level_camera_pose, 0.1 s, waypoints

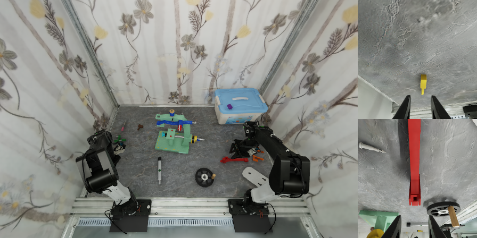R 313 796 376, -39 92 -4, 8 0 -100, 34. L -392 836 325, -11 97 -20, 91 1 -42, 26. Camera 897, 0 78 63, 100 0 0
R578699344461592496508500400034 L402709331489597480591501458026

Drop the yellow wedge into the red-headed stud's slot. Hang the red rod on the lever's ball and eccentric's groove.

R578699344461592498507501400034 L403709330490597477591499458026
